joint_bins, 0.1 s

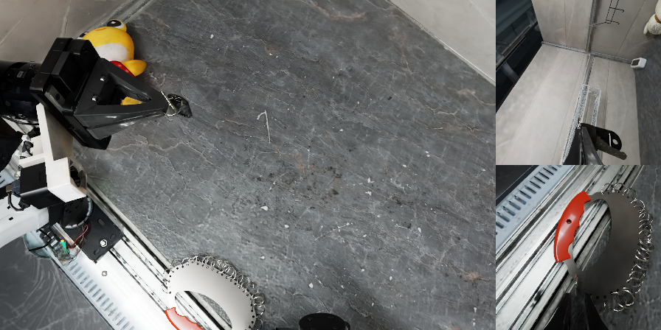R joints 49 66 23 -26 -34 -69, 67 -84 43, -23 59 -78, 84 52 15, 13. L joints 3 29 36 12 58 64, 192 174 392, 55 -82 16, -6 -24 -97, 2. Camera 145 -2 750, 19 18 -97, 70 -71 0

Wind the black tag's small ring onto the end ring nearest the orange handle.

129 129 127 131 128 129 37 128 128 128 128 128 128 0
